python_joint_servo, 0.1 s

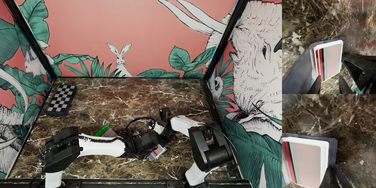R joints 18 92 46 -41 -12 -24, 227 -194 16, -5 20 -98, 65 -73 -18, 0. L joints -70 114 72 -16 -12 -107, 186 -134 53, 35 -43 -83, 53 -64 56, 29. Camera -128 -75 881, 63 -1 -77, 0 -100 1
right.servo_j([0.311, 1.613, 0.794, -0.724, -0.216, -0.417])
right.gripper.move(0.000)
left.servo_j([-1.216, 1.987, 1.254, -0.277, -0.205, -1.868])
left.gripper.move(0.029)

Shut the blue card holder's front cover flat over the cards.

right.servo_j([0.313, 1.619, 0.789, -0.706, -0.203, -0.414])
left.servo_j([-1.222, 2.008, 1.222, -0.244, -0.201, -1.866])
left.gripper.move(0.030)
